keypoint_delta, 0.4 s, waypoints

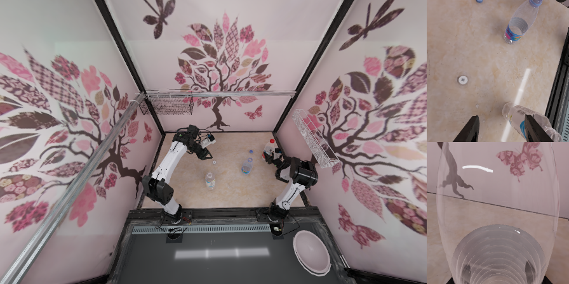R 432 793 553, -34 11 93, 94 -3 34, 59. L -34 632 423, 63 77 10, 44 -24 -87, 46. Camera 894, -1 77 64, 100 1 0

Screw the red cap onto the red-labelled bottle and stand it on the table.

R499510497505502499483505495 L499500501503498493501501501
